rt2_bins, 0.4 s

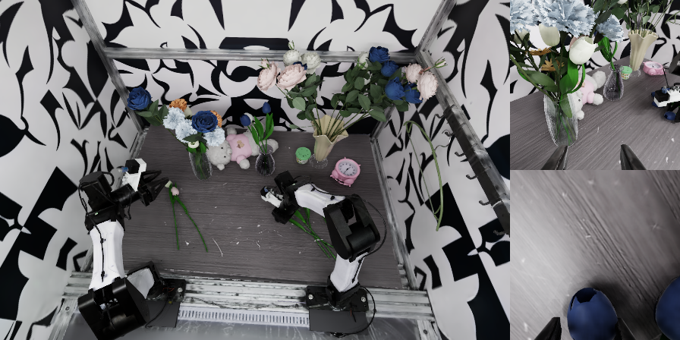R 289 -121 24, 9 18 -98, 82 -57 -3, 38. L 287 281 277, 72 -67 -18, -67 -74 3, 38. Camera -164 -40 997, 56 3 -83, 5 -100 0

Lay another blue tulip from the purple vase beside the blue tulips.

0 134 131 165 129 112 127 152 128 128 128 128 128 128 151
